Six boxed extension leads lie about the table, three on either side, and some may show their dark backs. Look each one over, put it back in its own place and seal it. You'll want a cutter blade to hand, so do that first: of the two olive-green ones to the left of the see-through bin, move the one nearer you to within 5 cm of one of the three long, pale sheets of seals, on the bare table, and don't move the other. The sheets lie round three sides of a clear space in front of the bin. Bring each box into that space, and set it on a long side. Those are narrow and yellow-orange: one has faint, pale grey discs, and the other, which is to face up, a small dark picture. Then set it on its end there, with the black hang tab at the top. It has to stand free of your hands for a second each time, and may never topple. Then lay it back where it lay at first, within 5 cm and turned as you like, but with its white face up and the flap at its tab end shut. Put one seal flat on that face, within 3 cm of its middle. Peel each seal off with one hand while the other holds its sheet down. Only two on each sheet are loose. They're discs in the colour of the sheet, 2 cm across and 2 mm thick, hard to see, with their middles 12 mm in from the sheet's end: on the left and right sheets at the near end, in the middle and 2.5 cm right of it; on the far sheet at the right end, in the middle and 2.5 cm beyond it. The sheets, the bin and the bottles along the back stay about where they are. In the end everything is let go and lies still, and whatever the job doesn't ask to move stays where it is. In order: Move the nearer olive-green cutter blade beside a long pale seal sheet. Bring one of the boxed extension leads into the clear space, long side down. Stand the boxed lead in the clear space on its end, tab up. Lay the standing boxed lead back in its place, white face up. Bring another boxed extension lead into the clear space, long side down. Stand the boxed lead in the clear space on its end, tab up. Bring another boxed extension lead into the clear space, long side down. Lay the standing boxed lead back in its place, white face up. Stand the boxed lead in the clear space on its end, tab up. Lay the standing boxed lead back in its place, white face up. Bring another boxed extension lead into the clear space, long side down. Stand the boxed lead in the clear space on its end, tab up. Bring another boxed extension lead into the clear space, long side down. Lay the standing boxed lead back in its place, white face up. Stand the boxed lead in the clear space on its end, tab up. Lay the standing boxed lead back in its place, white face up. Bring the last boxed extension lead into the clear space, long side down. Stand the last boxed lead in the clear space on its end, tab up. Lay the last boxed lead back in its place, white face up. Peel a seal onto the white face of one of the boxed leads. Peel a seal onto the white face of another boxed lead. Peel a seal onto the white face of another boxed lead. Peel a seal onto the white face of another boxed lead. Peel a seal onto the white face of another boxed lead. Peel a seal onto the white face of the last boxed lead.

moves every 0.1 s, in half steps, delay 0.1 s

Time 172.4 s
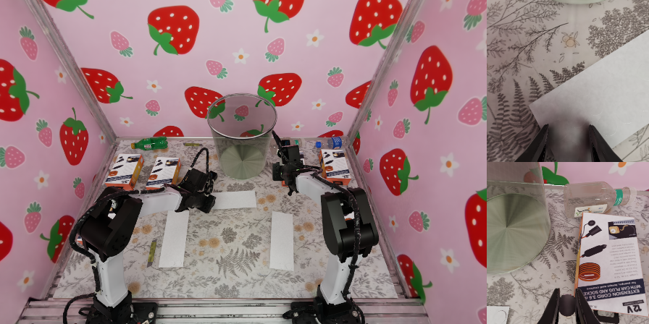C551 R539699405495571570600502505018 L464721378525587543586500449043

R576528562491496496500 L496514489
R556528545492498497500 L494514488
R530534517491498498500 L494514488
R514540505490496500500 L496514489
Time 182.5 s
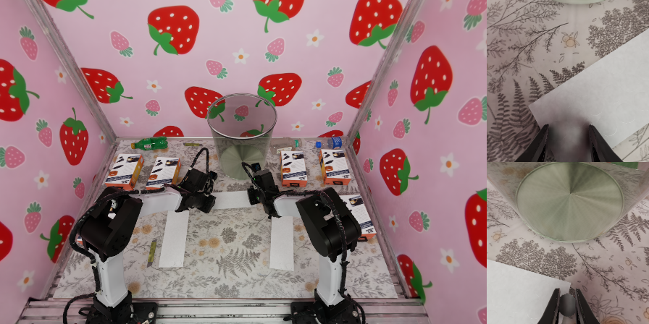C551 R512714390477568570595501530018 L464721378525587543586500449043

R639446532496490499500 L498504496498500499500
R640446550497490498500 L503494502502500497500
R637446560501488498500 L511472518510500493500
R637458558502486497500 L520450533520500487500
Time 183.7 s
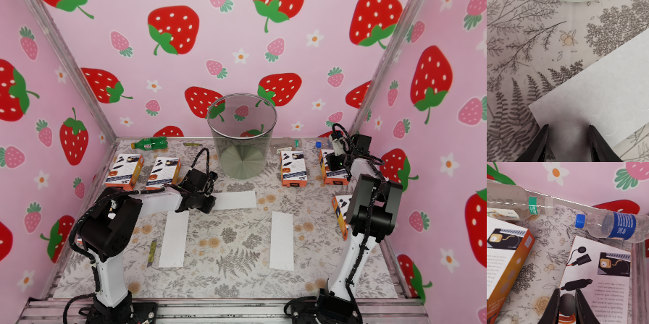C551 R592701417485568572597496524018 L464721377525587543586500449043

R531524506495494504500 L527400550533500480500
R503534500494494505500 L527400550533500480500
R485536494492492507500 L526404549532498481500
R485530494492494507500 L525418546529498482500
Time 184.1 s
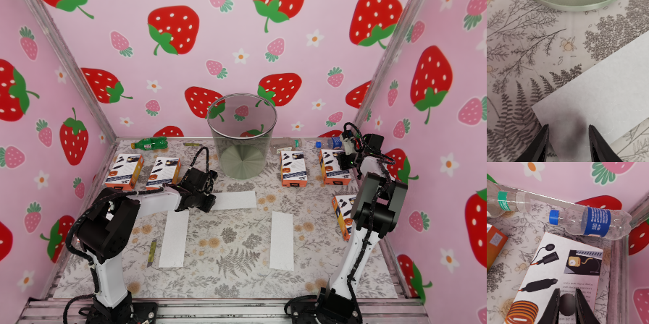C551 R602704420486569571597495523018 L464718378526585545586500449043

R486520495495494506500 L522438541524500485500
R488510496498496506500 L516462532516500489500
R488502499 L512478521510500493500
R490500500 L507488510506500495500
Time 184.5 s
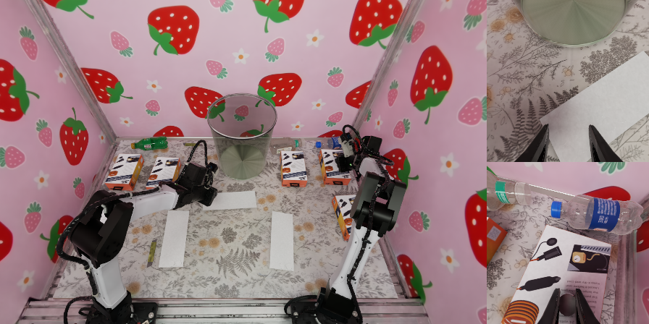C551 R601707419485571569597497524018 L467710382531579553586500449043

R491500498 L505494506
R491500498
R491500498
R494500498
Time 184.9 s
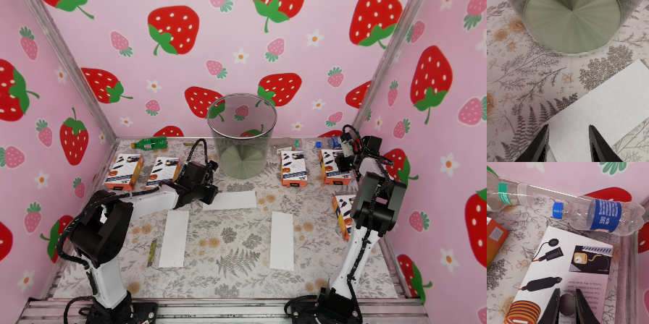C551 R601707419484570569597498525018 L468709383533577555586500449043

R496502499 L498504499
L498504499
hold
L498504499
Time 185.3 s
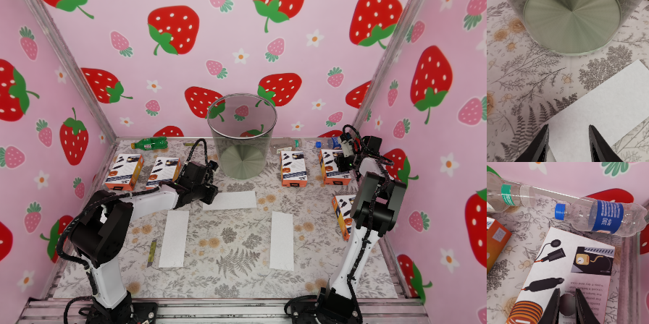C551 R600707419483570569597499525018 L468708383533577555586500449043

L498504499
L498504499
L498504499
R498506499
R498512499497500500500
R498522496
R498532496493500502500
R498530496493500502525
R498526496494500501525
R500508497498500499515
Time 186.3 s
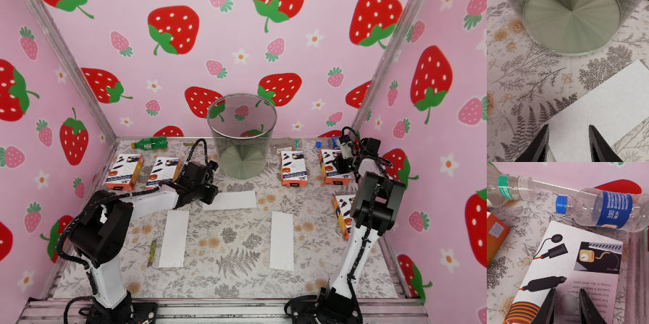C551 R600710419481571568597501526034 L468708383533577555586500449043

R501502498
R501480498504500495500
R503460500506498492500
R487452480505492486500
R472444461504486481500
R442446421498476479500
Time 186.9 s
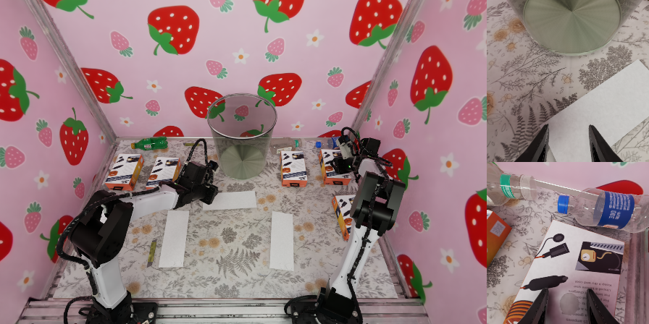C551 R599710417481571567596500528041 L468708383533577555586500449043

R421450396495470476500
R405460374491466476500
R400470363489466474500
R401482358489466474500
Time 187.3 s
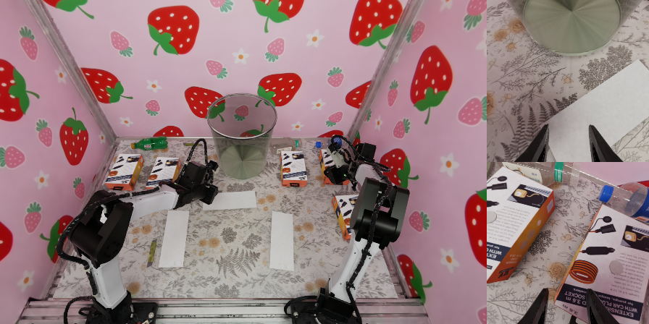C551 R586706401476576560591495542041 L468708383533577555586500449043

R404488355489464474500
R406496352489464474500 L509502494498504503500
R410502347486464475500 L522504491498510503500
R412510341486466475500 L556506475492526507500
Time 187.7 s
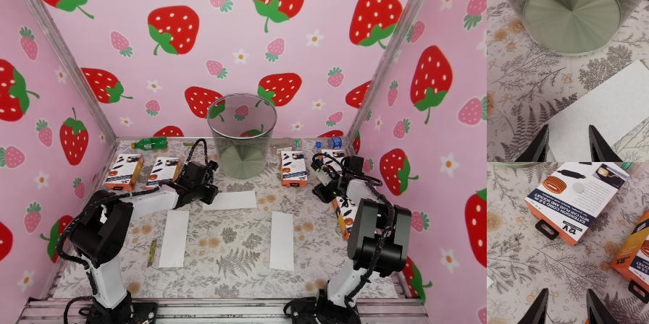C551 R568704378473582551580490559041 L468709383533577555586500449043

R417514338485466476500 L590510463489544512500
R421518336485466476500 L633514442485564516500
R424520338485466476500 L652524424483578520500
R428526343488466479500 L656530415482584521500
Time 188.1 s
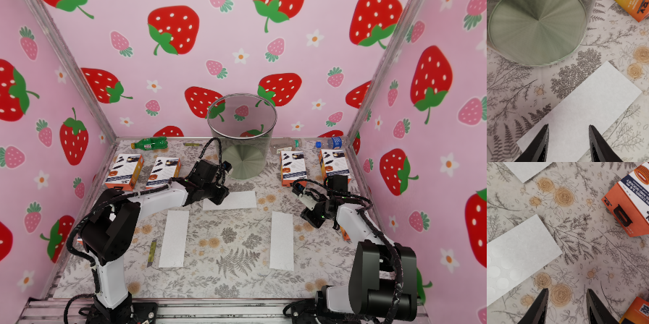C551 R552705353471587541566487574041 L482707380541579546574501433043

R431534346490466480500 L656532415482584521500
R441544356492466484500 L655528416487582518500
R448548366492468487500 L652524414491582516500
R469550394490476487500 L645526416494576511500
